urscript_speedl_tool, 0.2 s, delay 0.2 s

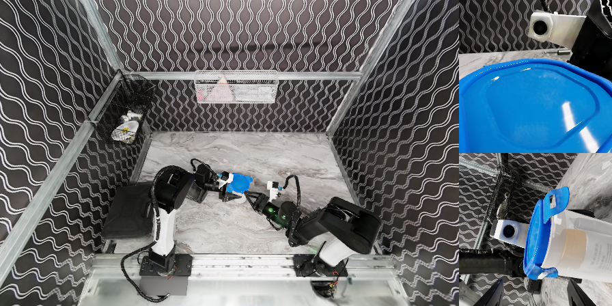R 81 745 368, -78 4 62, 20 96 19, 58. L 48 793 424, 99 8 -12, -12 2 -99, 76. Camera 886, 0 78 63, 100 0 0

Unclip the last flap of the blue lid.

speedl(in_tool([0.003, -0.005, -0.002, 0.02, 0.00, 0.00]), a=5) # right
rq_move(207) # right
speedl(in_tool([0.005, 0.002, 0.001, 0.00, 0.00, 0.00]), a=5) # left
rq_move(162) # left
